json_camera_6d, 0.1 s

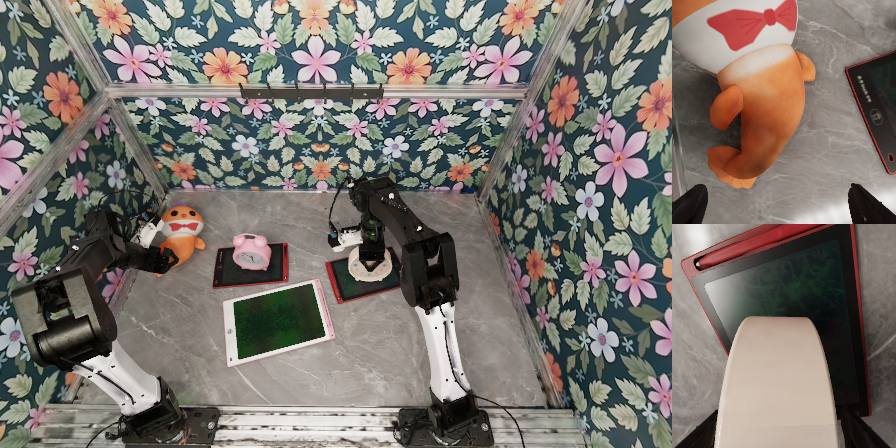R 94 93 964, 0 70 71, 0 -71 70, 72. L -492 93 952, 15 14 98, 97 19 -17, 90. Camera 898, 0 -63 -78
{"right": {"position": [0.094, 0.093, 0.964], "rotation": [-1.000, 0.001, 0.006, 0.003, -0.711, 0.703], "gripper": 0.072}, "left": {"position": [-0.492, 0.093, 0.952], "rotation": [0.205, -0.973, 0.106, 0.968, 0.186, -0.170], "gripper": 0.090}}

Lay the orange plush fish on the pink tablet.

{"right": {"position": [0.095, 0.056, 0.922], "rotation": [-0.999, -0.033, -0.026, 0.011, -0.800, 0.600], "gripper": 0.072}, "left": {"position": [-0.492, 0.093, 0.952], "rotation": [0.205, -0.973, 0.106, 0.968, 0.186, -0.171], "gripper": 0.092}}
